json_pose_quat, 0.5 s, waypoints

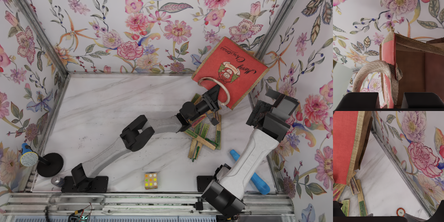R 171 -427 256, 62 -35 -70, -50 -87 0, 53. L 391 -301 235, 42 -81 41, 55 -13 -82, 6. Camera -198 -43 932, 54 -2 -84, -1 -100 2
{"right": {"position": [0.171, -0.427, 0.256], "rotation": [0.099, 0.892, -0.237, 0.372], "gripper": 0.053}, "left": {"position": [0.391, -0.301, 0.235], "rotation": [0.372, -0.008, 0.543, -0.753], "gripper": 0.006}}

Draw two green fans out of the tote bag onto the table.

{"left": {"position": [0.391, -0.224, 0.318], "rotation": [0.303, -0.114, 0.592, -0.738], "gripper": 0.000}}
